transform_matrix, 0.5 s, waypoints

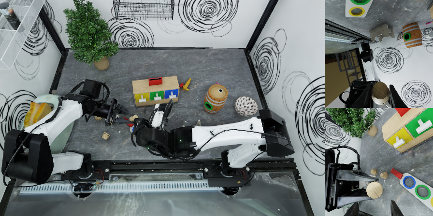R 138 61 202, 71 52 -47, 1 -68 -73, 46. L 171 103 173, -12 -93 -34, 96 -19 19, 25. Camera -199 -8 881, 51 -2 -86, -2 -100 1
right matrix: 0.700 0.011 0.714 0.138 -0.519 -0.679 0.519 0.061 0.491 -0.734 -0.470 0.202; gripper: 0.046
left matrix: 0.246 0.962 -0.116 0.171 0.301 -0.190 -0.935 0.103 -0.921 0.195 -0.336 0.173; gripper: 0.025

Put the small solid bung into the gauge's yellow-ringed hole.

right matrix: 0.708 0.021 0.706 0.143 -0.521 -0.659 0.542 0.074 0.477 -0.752 -0.455 0.201; gripper: 0.047
left matrix: 0.236 0.964 -0.119 0.169 0.300 -0.189 -0.935 0.104 -0.924 0.185 -0.334 0.174; gripper: 0.015
